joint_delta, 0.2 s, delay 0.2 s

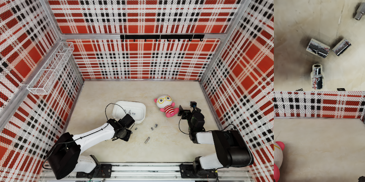R joints 3 85 16 57 5 -1, 379 -306 116, 97 -6 -22, -5 -100 4, 87. L joints -44 79 44 -43 -6 -21, 198 136 49, 22 -8 -97, -36 -93 -1, 34. Camera -114 51 886, 64 0 -77, 0 -100 0

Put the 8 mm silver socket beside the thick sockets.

L507526467556500493501
